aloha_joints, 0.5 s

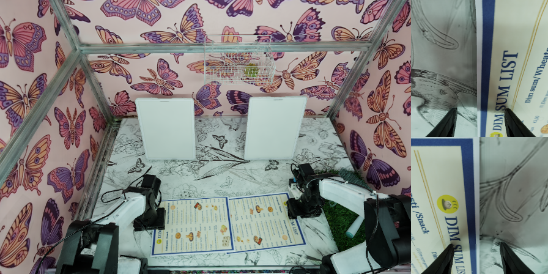R joints 10 87 43 -46 0 4, 214 -266 13, -3 0 -100, 10 -99 -1, 53. L joints -8 77 34 -47 -1 -11, 177 280 15, -1 0 -100, 5 -100 0, 51. Camera -117 85 888, 64 0 -77, -1 -100 0
[-0.143, 1.350, 0.594, -0.820, -0.017, -0.186, 0.57, 0.173, 1.524, 0.742, -0.809, 0.000, 0.068, 0.59]

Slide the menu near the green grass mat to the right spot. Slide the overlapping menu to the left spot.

[-0.143, 1.367, 0.580, -0.790, -0.018, -0.185, 0.10, 0.172, 1.539, 0.734, -0.785, 0.001, 0.067, 0.12]
